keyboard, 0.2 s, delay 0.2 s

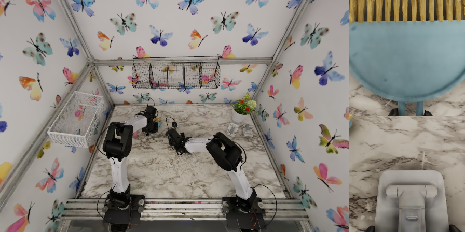R -5 849 544, -12 63 77, 98 -3 18, 63. L -168 844 591, 0 93 36, 100 1 -4, 23. Camera 881, -1 76 65, 100 2 0

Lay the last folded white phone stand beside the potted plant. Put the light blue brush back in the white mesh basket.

R> a1 r3 w1 x41 L> r2 x23
